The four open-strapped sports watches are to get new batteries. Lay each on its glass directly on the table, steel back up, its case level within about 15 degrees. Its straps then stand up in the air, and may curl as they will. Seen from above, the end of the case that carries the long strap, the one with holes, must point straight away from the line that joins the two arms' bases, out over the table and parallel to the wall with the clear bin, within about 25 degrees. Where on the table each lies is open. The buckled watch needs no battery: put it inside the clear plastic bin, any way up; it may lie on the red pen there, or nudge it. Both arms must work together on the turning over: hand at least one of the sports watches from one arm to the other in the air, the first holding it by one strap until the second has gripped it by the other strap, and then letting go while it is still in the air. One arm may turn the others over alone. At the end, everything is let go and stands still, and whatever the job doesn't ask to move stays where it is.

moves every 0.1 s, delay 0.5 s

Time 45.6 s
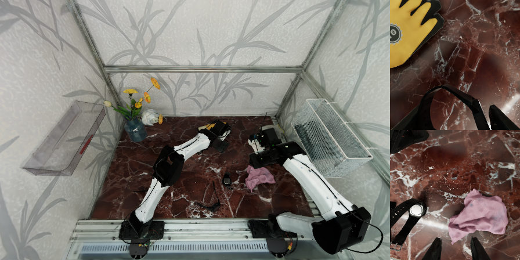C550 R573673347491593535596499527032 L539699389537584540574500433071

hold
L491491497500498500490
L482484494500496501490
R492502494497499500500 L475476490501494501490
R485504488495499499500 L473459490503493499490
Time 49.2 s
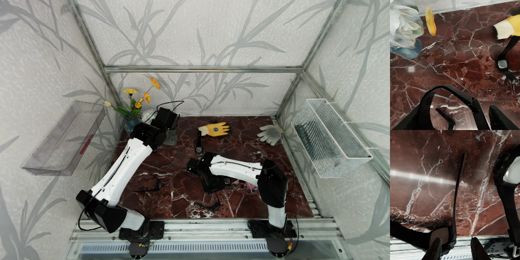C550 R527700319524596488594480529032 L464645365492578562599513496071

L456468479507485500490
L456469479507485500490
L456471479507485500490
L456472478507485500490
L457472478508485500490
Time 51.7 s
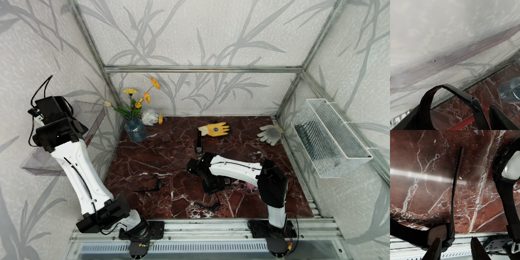C550 R528700318526596486593479529032 L377616341433565537545494589071

L500507501502501497490
L499508500502501497490
L499506500502500497490
L500503501
L500503501502501498490
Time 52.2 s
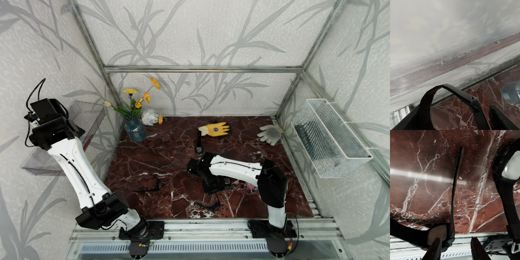C550 R528700318526596486593479529032 L374622341437570534541493591071

L499505501
L499503501502500498490
hold
hold
L501497500
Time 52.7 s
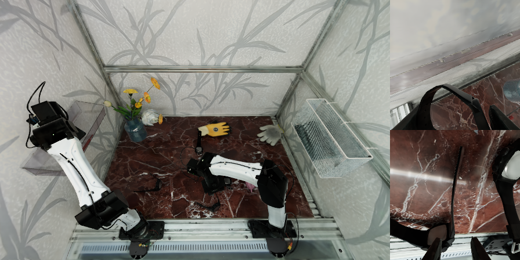C550 R528700318526596486593479529032 L373626341440573532541493591071

L501497499
L501496499
L502497499
L502496499501500501518
L502496498501500501518
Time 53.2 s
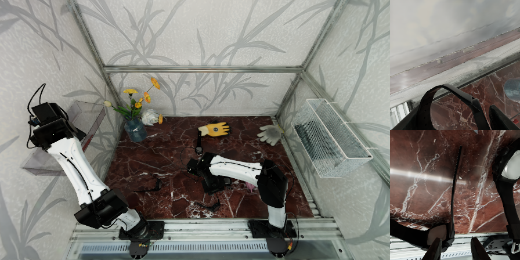C550 R528700318526596486593479529032 L373629341442575532540492591071

L502496498501500501516
L502497498
L501499499
hold
L500502500
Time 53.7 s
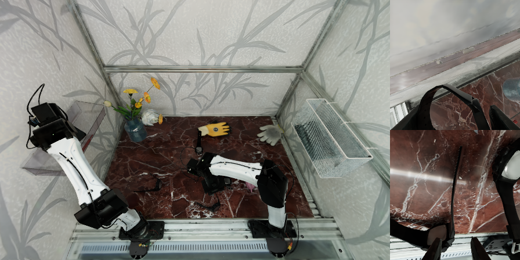C550 R528700318526596486593479529032 L372629341442575533540491591079

L500502500
L500502500
L500502500
L500502500
L500502500
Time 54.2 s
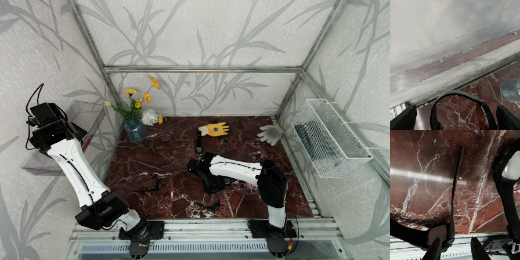C550 R528700318526596486593479529032 L373627341441573534540490591088

L500502500
hold
L500502500
L500502500
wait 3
R501512499500500501500 L503488499501500503500
R502523499499500502500 L507474498503500507500
R503533499 L509460496505500510500
R499536500500500503500 L511450496507500513500
R496530503501501504500 L514462500506501510460
R494522504502501504500 L516478506503503506460
R493511506502501504500 L520491511501506503463
R494504505502501504500 L523492514501508502484
R496501504 L526491517502510502491
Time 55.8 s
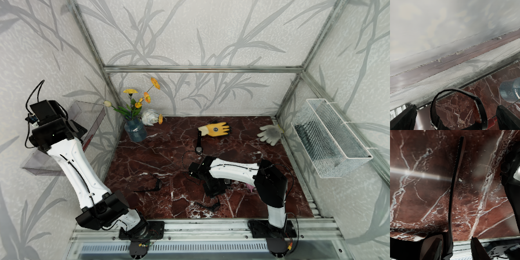C550 R530707316527595485593478530032 L375622341438570536542490590088

R499500503 L528491518502511502500
R499499503 L529491518503511502500
R500499503 L531491518503512502500
R500498502500500500468 L521491511503507502500
R500498501500500500468 L510491503503503502500
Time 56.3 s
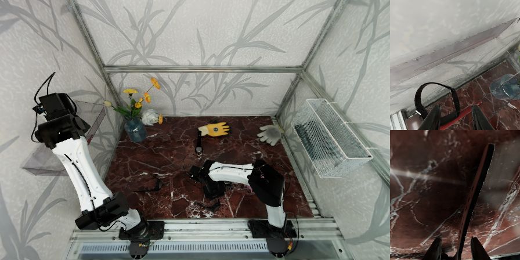C550 R530714316525596485593480530032 L382616346439566544551490586033

R499498501500500500487 L501491498503500502500
L499491497503499502500
L500491497503499502500
L500491497503499502500
R499487501 L499491497503499502500
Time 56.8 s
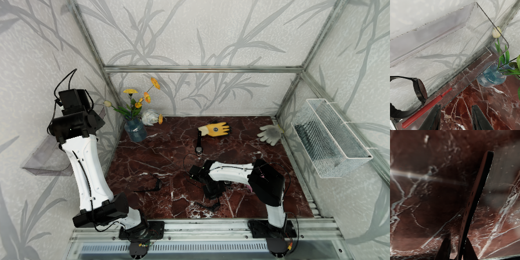C550 R530715317524596485594481529008 L394616355447566553564491576033

R499476501 L499491497503499501500
R500477500 L500492498
R502474499 L500494500
R504473498 L500497500
R502471499
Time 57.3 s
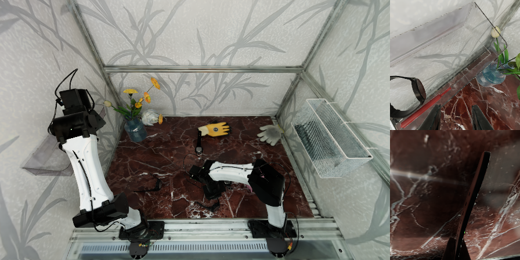C550 R530714317524596485594481529003 L394616354446566553564491576033

R501472499
R502475498
R503478498
R503480498
R501480499
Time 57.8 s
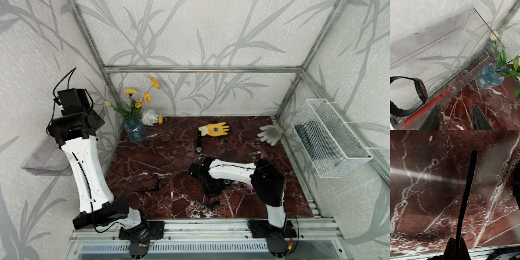C550 R529709317525596485593480530003 L394614354446564554564490576033

R501480499
R501481499
R501484499
R501487499
R501489499
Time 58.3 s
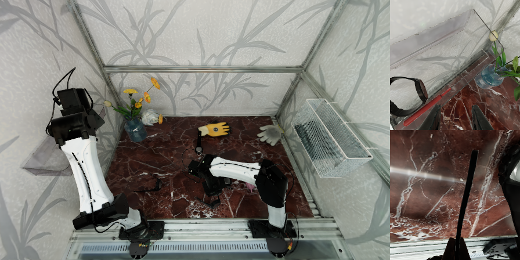C550 R529703317526595484593480530003 L394614354446564554564489576033

R501490499
R500490499
R500492500
R500495500
hold
